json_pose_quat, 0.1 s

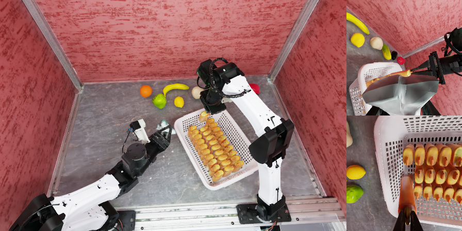R 375 -115 201, 14 6 -99, -92 -35 -16, 5. L 277 63 223, 82 -56 -9, -21 -44 87, 41. Camera -107 44 890, 56 -1 -83, -5 -100 -2
{"right": {"position": [0.375, -0.115, 0.201], "rotation": [0.066, -0.821, 0.565, -0.042], "gripper": 0.005}, "left": {"position": [0.277, 0.063, 0.223], "rotation": [0.500, 0.717, 0.172, 0.455], "gripper": 0.041}}

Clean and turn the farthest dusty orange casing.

{"right": {"position": [0.356, -0.101, 0.242], "rotation": [0.159, -0.833, 0.525, -0.079], "gripper": 0.000}, "left": {"gripper": 0.031}}
